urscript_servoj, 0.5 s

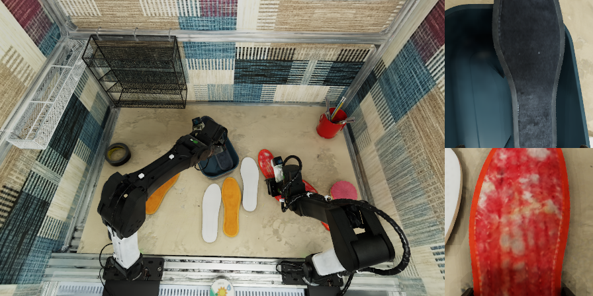R joints 15 93 29 15 -2 -2, 342 -208 14, 62 19 -76, 30 -96 0, 58. L joints -36 112 90 -37 -16 -53, 428 57 129, 55 -6 -83, 29 -92 26, 76. Camera -19 -8 910, 49 2 -87, 2 -100 -1
servoj([0.2671, 1.6227, 0.5118, 0.2680, -0.0310, -0.0395]) # right
rq_move(95) # right
servoj([-0.6211, 1.9618, 1.5749, -0.6417, -0.2738, -0.9166]) # left
rq_move(46) # left

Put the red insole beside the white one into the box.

servoj([0.2710, 1.5939, 0.5101, 0.2418, -0.0289, -0.0364]) # right
rq_move(111) # right
servoj([-0.5079, 1.6796, 1.2851, -0.6876, -0.1299, -0.6057]) # left
rq_move(23) # left
